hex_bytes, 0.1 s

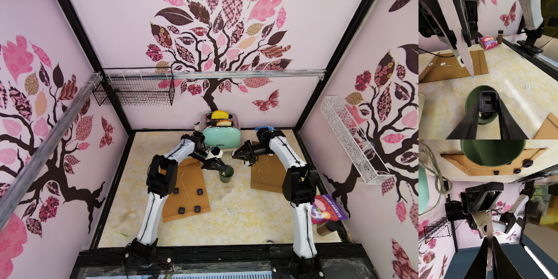R 121 697 495, -97 19 -14, 14 0 -99, 9. L 59 778 485, 87 37 -33, -36 1 -93, 30. Camera 907, 0 76 65, 100 0 0

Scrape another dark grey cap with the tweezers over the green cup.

7FE80D8227EF8147FFFFF8038068087F77F980BCAA
